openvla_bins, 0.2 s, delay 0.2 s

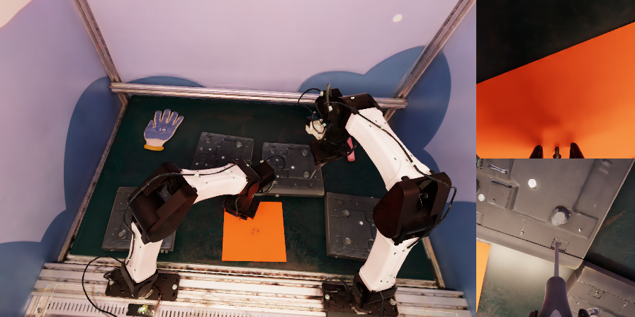R 253 7 803, -3 51 86, 95 -26 19, 26. L 8 187 869, -3 59 81, 92 32 -20, 19. Camera 851, 2 -55 -84

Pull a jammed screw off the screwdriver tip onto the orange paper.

128 128 128 128 128 128 1 128 118 111 128 128 128 50
